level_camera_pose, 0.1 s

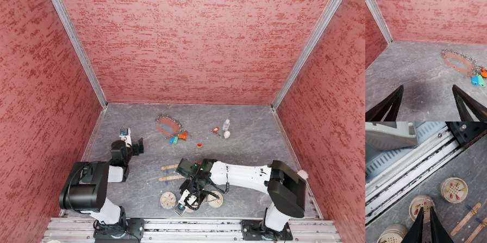R 29 808 214, -31 91 -28, -79 -8 60, 12. L -249 783 513, 3 37 93, 100 -7 0, 92. Camera 882, 1 77 63, 100 -1 0
R507702304469591472421492560012 L438696378503537593600493500092

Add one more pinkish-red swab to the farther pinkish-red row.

R507703304469591472421492560013
